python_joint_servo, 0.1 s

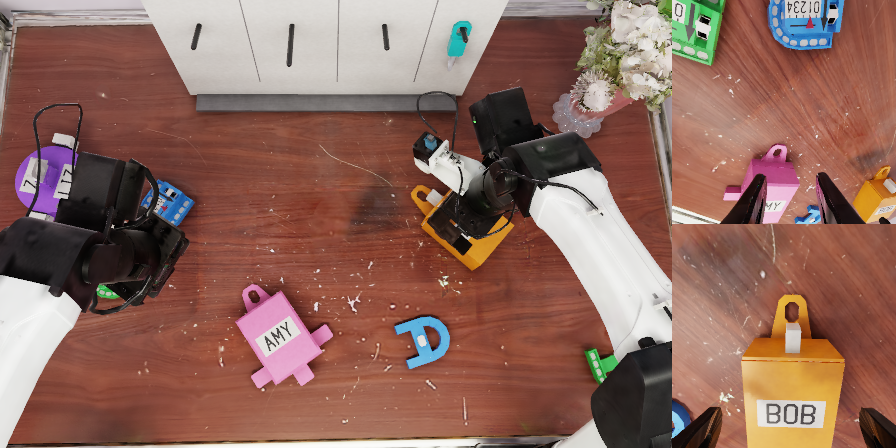R joints 16 109 87 -60 -5 -33, 374 -195 89, 11 13 -99, 73 -68 -1, 95. L joints -14 87 72 -62 7 -70, 298 210 141, 18 -18 -97, 80 -55 25, 35. Camera 159 2 859, 24 -1 -97, -2 -100 1
right.servo_j([0.276, 1.901, 1.514, -1.039, -0.091, -0.580])
right.gripper.move(0.095)
left.servo_j([-0.237, 1.518, 1.259, -1.080, 0.130, -1.219])
left.gripper.move(0.035)

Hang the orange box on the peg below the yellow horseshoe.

right.servo_j([0.274, 1.907, 1.515, -1.034, -0.089, -0.580])
right.gripper.move(0.096)
left.gripper.move(0.036)
